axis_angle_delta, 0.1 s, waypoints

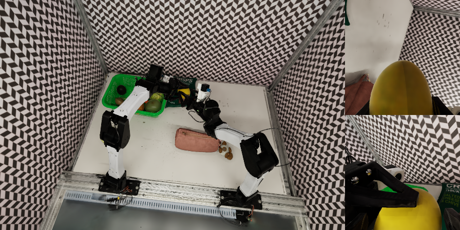R 444 15 245, 76 65 2, 59 -68 -44, 82. L 451 31 237, 22 -88 -43, 29 -36 89, 58. Camera -129 42 978, 51 3 -86, 10 -99 2

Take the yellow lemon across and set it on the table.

right position: 0.1 -0.1 -0.5; rotation: -0.53 0.38 -0.76 1.9; gripper: 8.2
left position: 0.1 0.0 0.1; rotation: -0.32 -0.60 -0.73 0.2; gripper: 1.8
